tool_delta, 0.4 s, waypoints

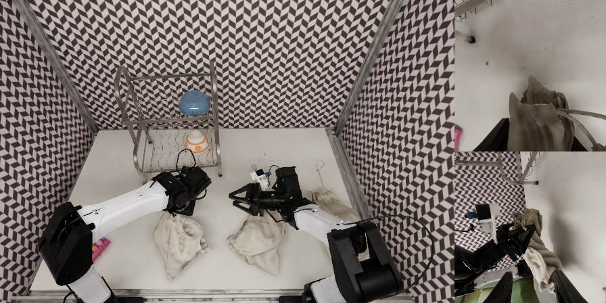R 20 735 399, -94 29 17, 27 96 -9, 45. L -171 778 406, -21 89 40, 96 27 -8, 45. Camera 889, 0 78 63, 100 1 0

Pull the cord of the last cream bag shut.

R503495503503499497501 L485539498495505515498
